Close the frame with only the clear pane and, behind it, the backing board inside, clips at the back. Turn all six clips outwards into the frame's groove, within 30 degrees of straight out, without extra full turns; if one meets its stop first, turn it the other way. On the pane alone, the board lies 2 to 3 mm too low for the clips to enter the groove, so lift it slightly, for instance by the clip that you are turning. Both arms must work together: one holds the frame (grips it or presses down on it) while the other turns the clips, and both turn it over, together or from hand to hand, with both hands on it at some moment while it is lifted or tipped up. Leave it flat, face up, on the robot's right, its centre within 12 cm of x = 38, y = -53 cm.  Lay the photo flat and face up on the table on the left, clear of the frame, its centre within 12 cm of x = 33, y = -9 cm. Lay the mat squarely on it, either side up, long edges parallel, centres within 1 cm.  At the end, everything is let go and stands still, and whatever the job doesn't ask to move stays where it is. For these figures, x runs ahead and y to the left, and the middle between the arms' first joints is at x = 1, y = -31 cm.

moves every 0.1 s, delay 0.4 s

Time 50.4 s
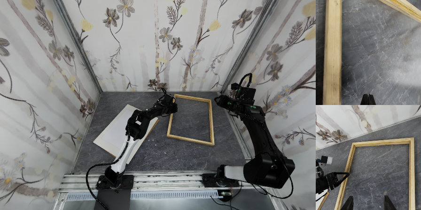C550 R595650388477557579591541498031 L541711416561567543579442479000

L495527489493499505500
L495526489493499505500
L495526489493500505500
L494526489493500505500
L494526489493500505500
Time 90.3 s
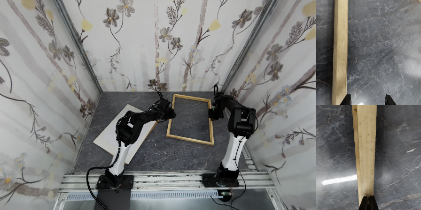C550 R609715392500600501598501479000 L532707397559571537580442483038

R500478499 L494472496
R500471500 L494464497
R500470502 L495468498
R500472502 L497475499
R500475504502500500514 L493487499500501506500
R501477507503500500509 L488494499499503512500
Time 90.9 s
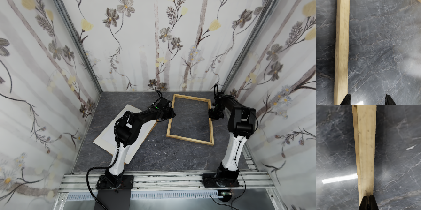C550 R609714391499600500598501479000 L531703396559572537580443484038

R501477512503500500524 L471502496496508526484
R502479516503500500516 L457509494494513537484
R501486515502500500520 L443521489488519547479
R501494511501500500511 L432540482481523555487
R500498505499500500506 L432555474475524554489
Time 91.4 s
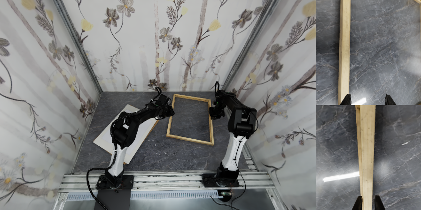C550 R609710392499600499598501480014 L527696395554576536584448483035

R500496504 L435556468473523549495
R500492505 L449552469477518536494
R500489505 L463546475483513525500
R500489505 L477537483489507515500
R500489505 L486534489492504510500
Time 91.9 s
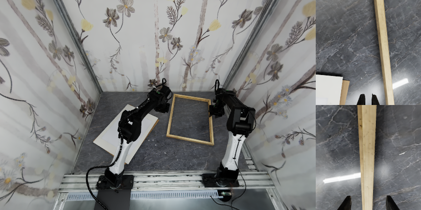C550 R609710395499600500598501480037 L512697397518596522593490465005

R500490504 L490529491493501507500
R499494502 L493525494494500506500
R499497500 L494522495495500505500
R499498499 L494522495495499505500
L494521495495499505500
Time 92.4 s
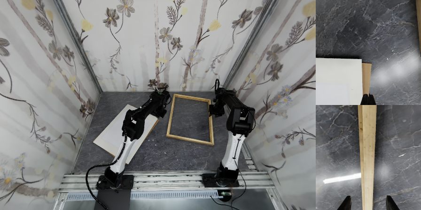C550 R609709396499600500598501480037 L502706391499600508588505453000

L494521495495499505500
L495519495495499504500
L496511495496499503500
L497503496
L498498498
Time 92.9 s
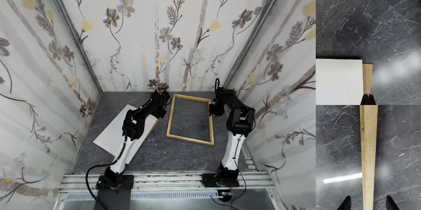C550 R609708396499600500598501480037 L502708391497600507588506452000

L499497499
L500498500
L501498501
L501498501
L501498502
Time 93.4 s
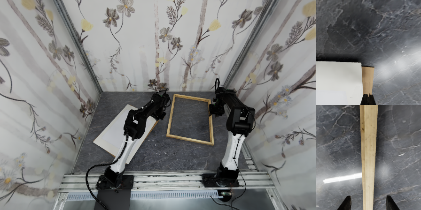C550 R609708396499600500598501480037 L501713389494600503588507452000

L501498502
L501498502
L501498501
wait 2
R500503499 L500503500
R501508499 L499506499
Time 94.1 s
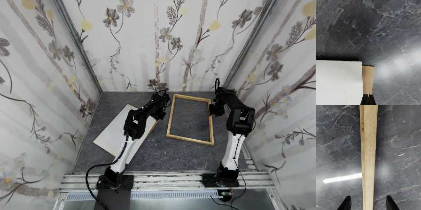C550 R609708396499600500598501480037 L501713389494600502588507453000

R501514500 L498510497
R501518501 L498514495
R502517502 L498511496
R502516503 L500506500502500498500
R502514504 L502502502503500498500
R502513504 L502501502503500498500
R502512503 L502498501503500498500
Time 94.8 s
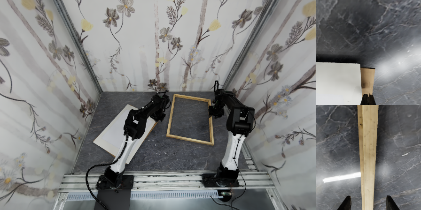C550 R609712395499600499598500480037 L500716388493600500588507452000

R501512502 L501500500
R501513501 L501503500
R501513500 L501504500
R501512500 L501506500
R501510500 L501506500
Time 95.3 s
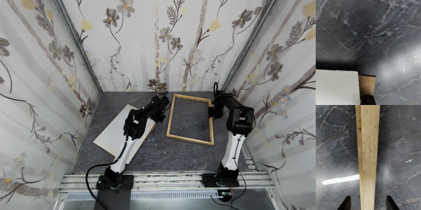C550 R609715396500600501598501480037 L500719388493600501588507453000

R501510500 L501505500
R501510499 L501505500
R501510499 L501505500
R501510499 L501505500
R501509498 L501505500
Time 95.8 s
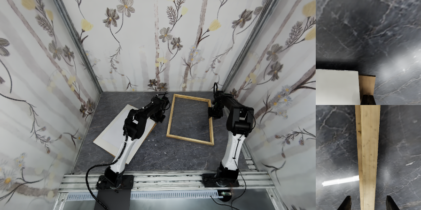C550 R609715396500600502598501480037 L500719388494600502588507453000

R501509498 L501505500
R501506499 L501505500
R500503499 L501505500
L501505500
L501505500
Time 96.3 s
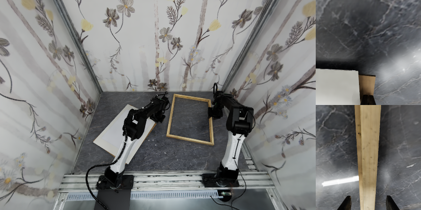C550 R609717396500600501598501480037 L500719388494600503588507453000

L501505500
L501505500
R500499500501500500464 L500504501
R500499500501500500464 L499503502
R500499500501500500485 L497503503500500500514
R499499500501501501489 L495503504500500500508
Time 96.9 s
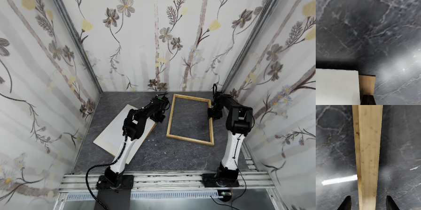C550 R609718396500600500598500480037 L500719388494600503588507453000

R499497499501501501489 L492503505499500499518
R499495499500501501489 L492504505498501498511
R498493491500500500490 L490504505497501497522
R498491483500499500490 L491504505497502497515
R497491469500497500490 L491504505498502497522
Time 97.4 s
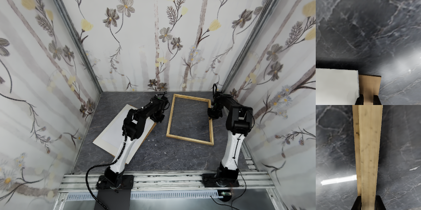C550 R609718396500600500598500481013 L498719389494600504588507454012

R496491460500495500490 L492504504498502498515
R496491467500495500490 L494504502498502498508
R497491466500493500490 L495504502498502499516
R497492465501492500490 L492504504499502500516
R498491471500493500490 L495504502499502500508
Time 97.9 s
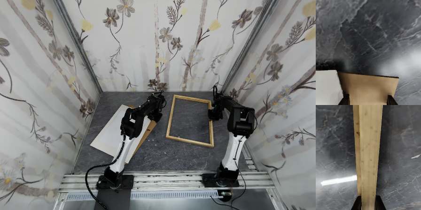C550 R609718390500600501598500480013 L495719391497600502589504455045

R498492470500492500490 L496504501499503500513
R498492473501492500490 L495504501498502500513
R498491469501492500490 L496504501498502500507
R498492472500492500490 L498504499498502500507
R499492479501492500490 L498504499498502500507
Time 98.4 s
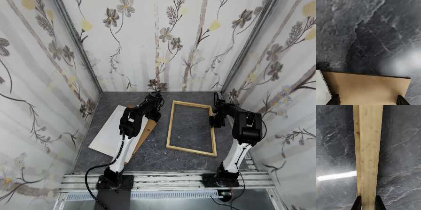C550 R608718376500600501599500484013 L492719393499600502589502455067

R499492483501493500490 L499504498
R499492485501494500490 L500504498498502500500
R499492489501494500490 L500504498498502500500
R499492492501495500490 L500504498498502500500
R500494494501495500490 L500504498
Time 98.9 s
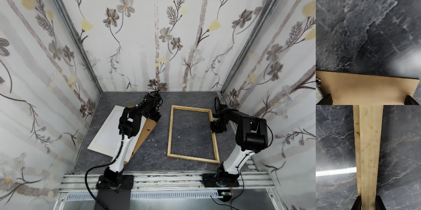C550 R607718365500600501599500488013 L490719394499600502589502455083

R500496494501495500490 L500504498
R500498494501495500490 L500504498
R500499495501495500490 L500503498
R500501497500495500490 L500503498
R500500497500496500490 L500503498
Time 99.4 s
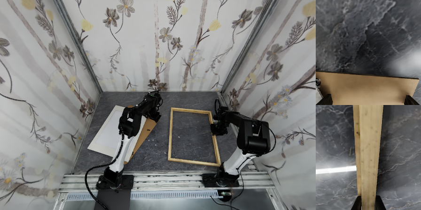C550 R607718361500600501600500490013 L491719394499600502589501454083

R500500496499496500490 L499503498
R500500496499496500490 L499503498
R500501496499496500490 L499503498
R499501496499496500490 L499503498
R499500496499496500490 L499503498
